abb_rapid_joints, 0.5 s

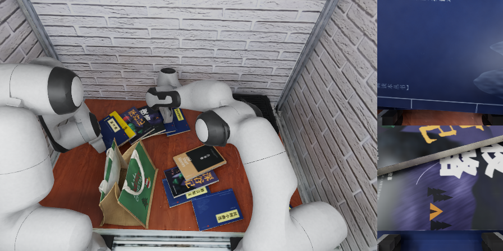R joints 21 65 13 -64 -2 128 -41, 654 89 29, -8 16 -98, 92 40 -2, 78. L joints -5 30 12 -137 -28 166 125, 470 400 16, 2 -1 -100, -74 -67 -1, 78. Camera -115 -40 891, 63 -1 -78, 1 -100 3
T_ROB_R: MoveAbsJ [20.8,64.9,12.9,-63.8,-1.9,127.7,-40.6], vmax, fine, tool0;
T_ROB_R: g_MoveTo 78.0;
T_ROB_L: MoveAbsJ [-4.7,30.0,11.8,-137.4,-27.5,166.2,124.9], vmax, fine, tool0;
T_ROB_L: g_MoveTo 78.0;

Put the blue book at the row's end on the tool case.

T_ROB_L: MoveAbsJ [-8.4,31.7,12.0,-133.6,-26.8,163.6,120.9], vmax, fine, tool0;
